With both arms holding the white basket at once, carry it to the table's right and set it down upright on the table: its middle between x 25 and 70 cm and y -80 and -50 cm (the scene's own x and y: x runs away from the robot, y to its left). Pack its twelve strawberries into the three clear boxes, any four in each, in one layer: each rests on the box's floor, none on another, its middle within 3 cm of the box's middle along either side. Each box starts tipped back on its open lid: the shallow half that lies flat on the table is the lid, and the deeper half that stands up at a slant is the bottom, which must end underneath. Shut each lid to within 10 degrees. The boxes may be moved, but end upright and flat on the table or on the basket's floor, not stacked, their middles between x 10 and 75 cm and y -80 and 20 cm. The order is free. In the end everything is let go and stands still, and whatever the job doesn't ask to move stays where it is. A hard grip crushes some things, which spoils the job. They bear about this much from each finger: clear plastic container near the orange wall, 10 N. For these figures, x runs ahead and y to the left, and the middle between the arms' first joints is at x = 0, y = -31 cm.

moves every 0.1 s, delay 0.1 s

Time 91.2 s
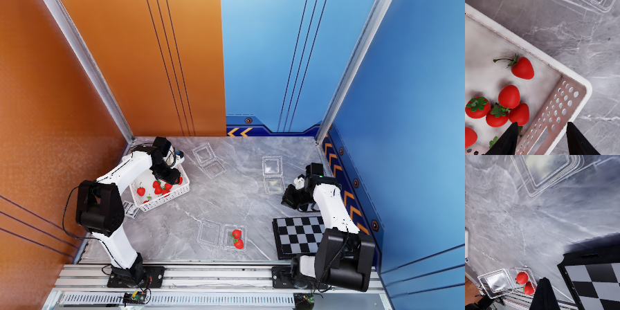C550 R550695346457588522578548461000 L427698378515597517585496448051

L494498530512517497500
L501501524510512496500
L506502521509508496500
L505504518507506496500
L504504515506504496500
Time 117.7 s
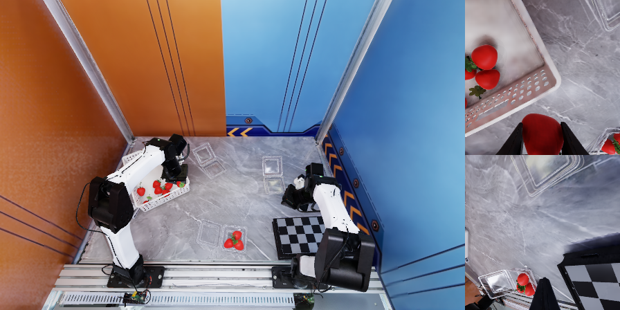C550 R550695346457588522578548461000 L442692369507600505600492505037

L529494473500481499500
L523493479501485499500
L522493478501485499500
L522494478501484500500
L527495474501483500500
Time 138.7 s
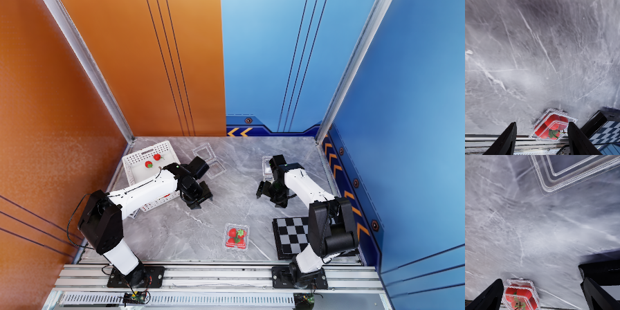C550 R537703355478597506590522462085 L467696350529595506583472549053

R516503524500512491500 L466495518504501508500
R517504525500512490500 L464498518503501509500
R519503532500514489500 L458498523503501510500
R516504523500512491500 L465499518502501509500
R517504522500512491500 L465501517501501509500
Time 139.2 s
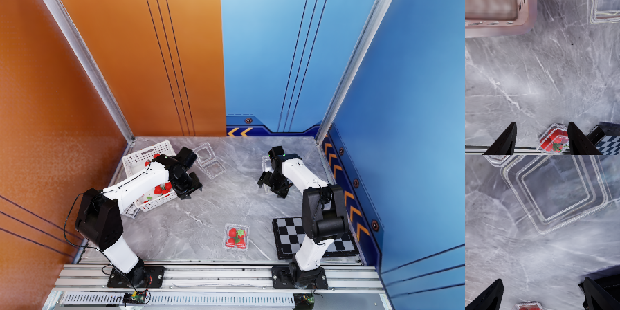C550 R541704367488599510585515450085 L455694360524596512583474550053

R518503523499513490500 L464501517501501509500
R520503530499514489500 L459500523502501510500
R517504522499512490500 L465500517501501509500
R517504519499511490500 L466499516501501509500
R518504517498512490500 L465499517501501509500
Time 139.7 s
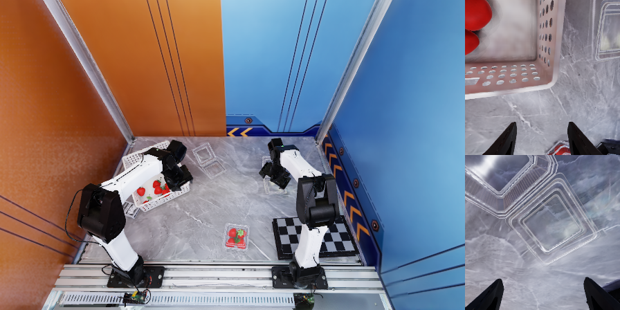C550 R545704378498599511579508439085 L445694368518597514583477551053

R519504523499513489500 L458499522502500510500
R517504517499511491500 L465500517501500509500
R513504505498507493500 L466500516501501509500
R509504497497504495500 L465500517500501509500
R507504496497503496500 L459499522501500510500
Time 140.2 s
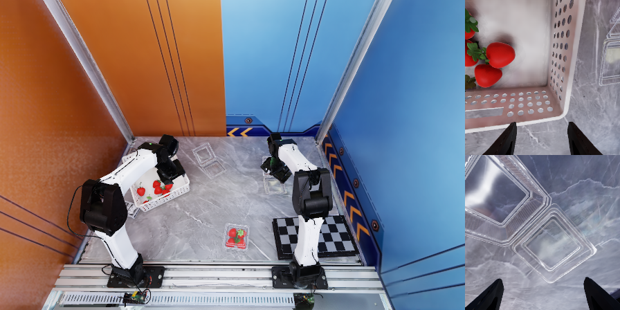C550 R549704385505599512573504432085 L434694378512598518583481552053

R506503497498502496500 L465499516500500509500
R506504498498502496500 L465499515500501509500
R506504497498502496500 L465499516500501509500
R504504498499501497500 L459499521501500510500
R503502499 L465500515500500509500
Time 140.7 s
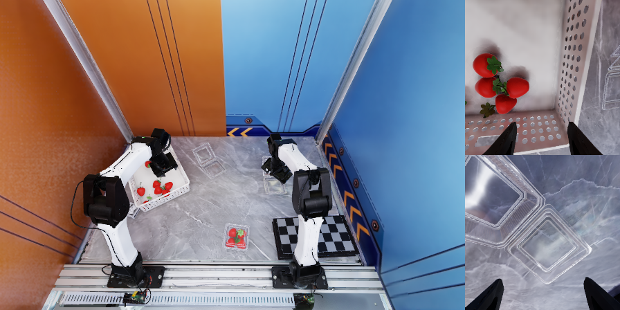C550 R550705384508599510572501431085 L421694388505597522583484554053

L465500514499500509500
L465499516499501509500
L459499521500500510500
L465500514499500509500
L466500513499500509500
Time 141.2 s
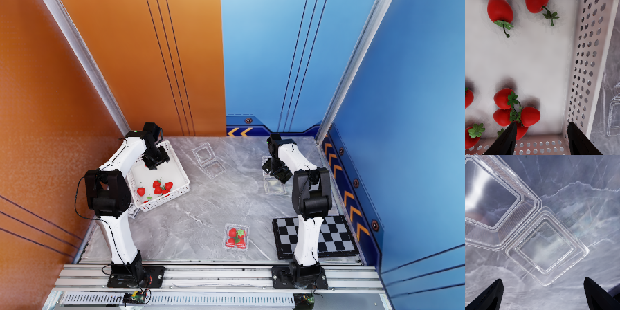C550 R551705384509599510572500431085 L409694398498597525582488556053

L465499515499500509500
L460498520500499510500
L465500513499499509500
R499501498 L465504512498499509500
L466506513498499509500
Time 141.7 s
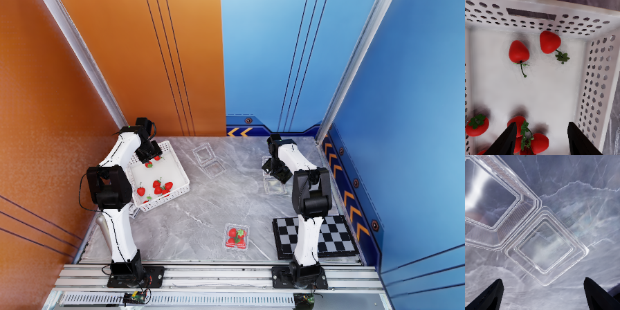C550 R551705384509599510572500431085 L399694406491596528582491557053

L463506518499499510500
L467506512499499509500
L474511506498499507500
L482514502498500506500
L486516503498501505500
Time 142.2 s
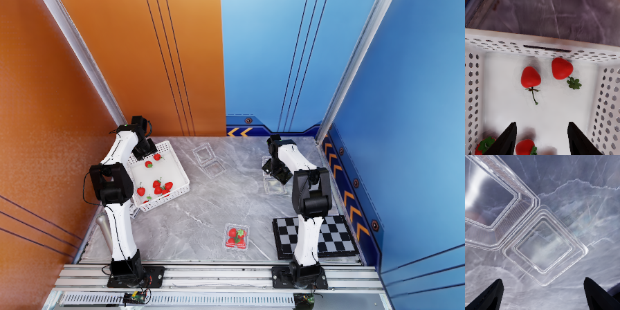C550 R551705383509599509572500431085 L390697412486595528581495559053

L487516504499501505500
L487517503498500504500
L487516501498500504500
L487515500498500504500
L487514500498500504500
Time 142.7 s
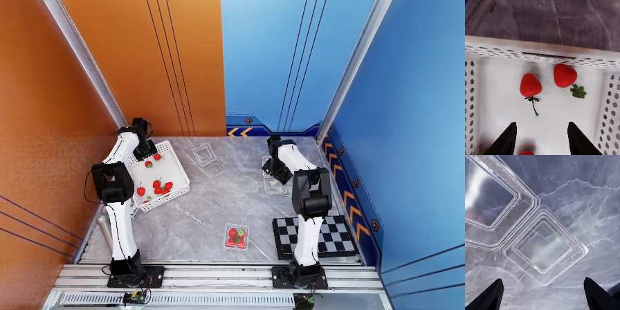C550 R551705383509599509572500431085 L389701415485595529581495558053

L488514500498500504500
L489515499498500504500
L490512498497500503500
L490509497497500503500
L490507497498500503500
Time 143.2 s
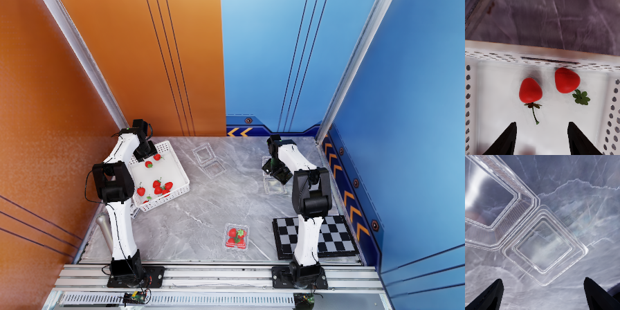C550 R551706383509599509572500431085 L388704416485595529581495558053

L491504497498500504500
L492502497499500504500
L493503497499500503500
L495503497
L497501498
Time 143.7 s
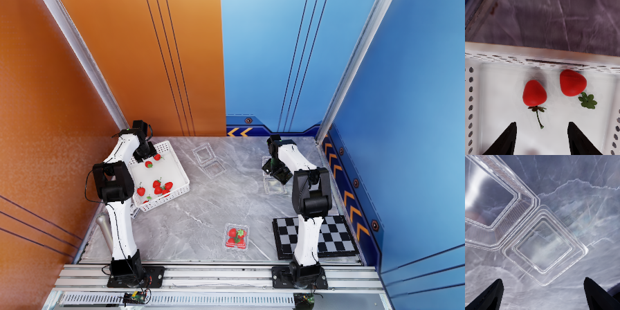C550 R551706383509599509572500431085 L386705415483595528581498558053

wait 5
L501498500
L501498500
L501498500
L501498500
L501497500
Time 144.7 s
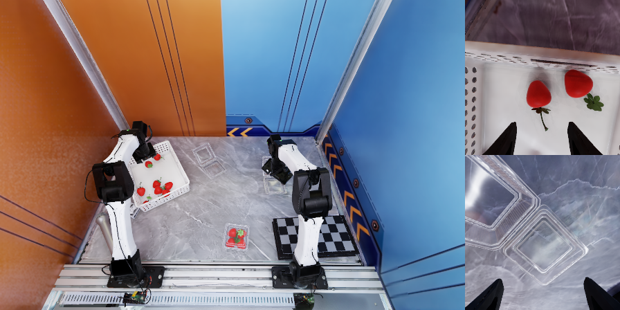C550 R551705383509599510572500431085 L385706414482595527581499558053

L501497500
L501497500
L501497501
L501497501
L500497501
L500497501
L500497501
R502511502 L497506504
R503522503 L493516507500499500500
R503531504 L489524509
R504536506 L486533509499498500500
R504535508 L487537508
R504535508 L489538507
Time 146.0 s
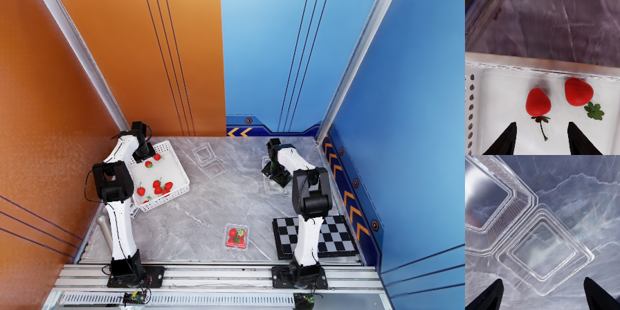C550 R551712383509599511572501431085 L383709417481594529580498559053

R503534507 L492535506
R503533505 L493533506
R503527504 L494528504
R503521502 L495523502
R503516502 L496520500
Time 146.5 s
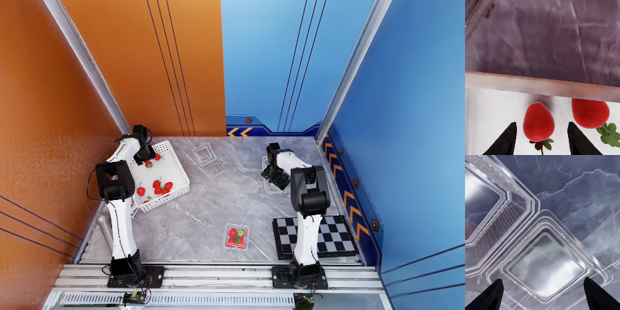C550 R551719384509599512572502431085 L381715419481594529580498560053

R503515501 L496518500
R503515500497500500500 L496518499497500500495
R504515499496500500500 L496518499497500500495
R503513499497500500500 L497516498497500500494
R502507500 L498510499498500500494
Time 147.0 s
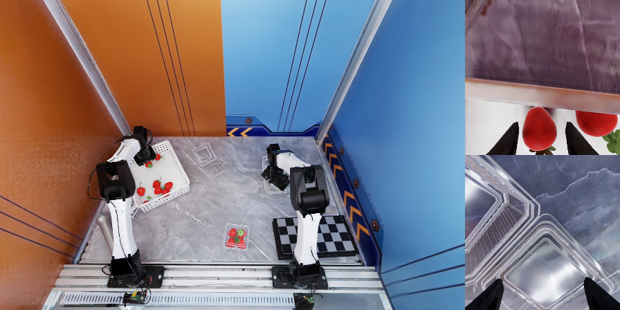C550 R552722384509599509572500430085 L381718419481594527580499560047

L499503500500500500494
R499499501 L500498501501500500494
L500498501501500500494
L500498500500500500494
L500498499500500500494
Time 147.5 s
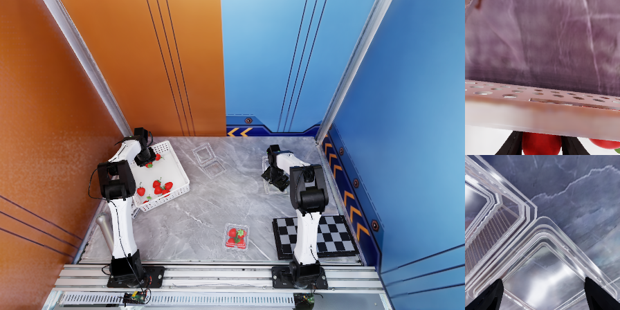C550 R552723384509599509572500431085 L380719419481594527580499560036

L500498499500500500494
L500498499500500500494
L500499499500500500494
L500499499500500500495
L500499499500500500495
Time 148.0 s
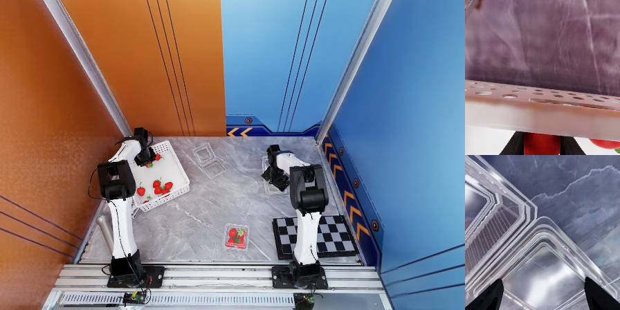C550 R552723384509599509572500431085 L380719419481594527580499560033

R494499496500495500508 L500499499500500500507
R489499492500490499508
R482499486500482499505
R475498481500476499500
R469498478500473500500
R468498478499471500500 L500498500
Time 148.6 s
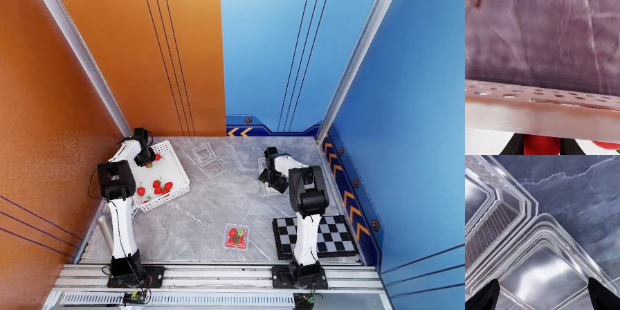C550 R546723381508599512584500445092 L380720419481594527580499560033

R469498480499471500500 L503483496
R470498481500471500500 L506469492
R478498485500479500500 L506469491
R481498486499481500500 L508459491
R482498488499483500500 L510454490
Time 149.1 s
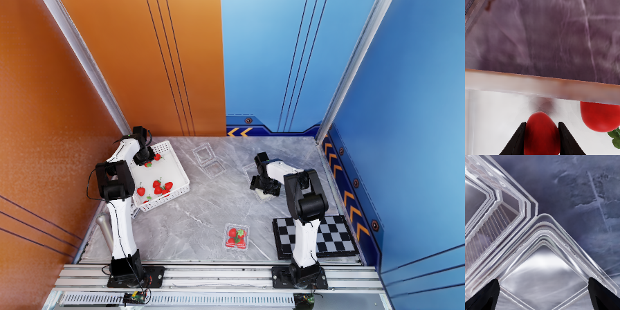C550 R537723375504599513596500472092 L381713417481594527580499560033

R480498486499482500500 L511451488
R483498487499485500500 L509457492
R482498486499484500500 L509452494
R481498486499483500500 L509450493
R479498484499481500500 L509448493
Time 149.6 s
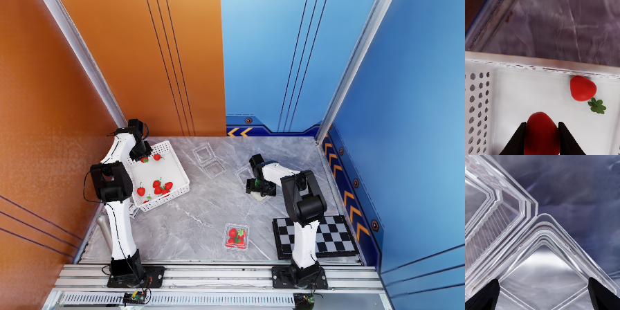C550 R531723373502599514600500490092 L382699415481594527581499559033

R474498483499477500500 L508463493
R470498482499475500500 L508483491497499499500
R467498482499472500500 L507502490494499499500
R465498483499471500500 L507504493495499499500
R465498484499471500500 L506503498
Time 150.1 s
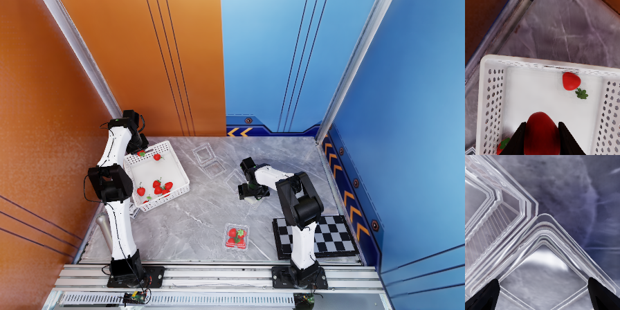C550 R520723368498599513598499520093 L382688413481594528580499559033

R465498486500471500500 L506504500
R464498489500471500500 L505507500
R462498491500471500500 L503507500
R461498494500471500500 L500506500
R462499493499471500500 L499502500
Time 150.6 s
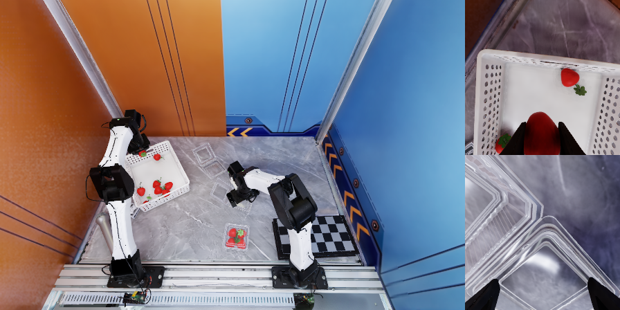C550 R506722364493599513585499553093 L384689413481595526580499560033

R462499492499471500500
R461499492498471500500 L498498501
R460499492498471500500 L498498501
R460499493498471500500
R461500492499471500500
